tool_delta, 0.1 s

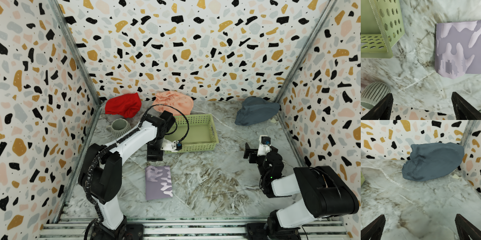R 378 771 489, 8 25 97, 100 -7 -7, 94. L -110 757 441, -17 97 15, 6 16 -98, 78. Camera 881, 1 77 64, 100 -1 0

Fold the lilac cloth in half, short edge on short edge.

R500500500 L491549535495498496501
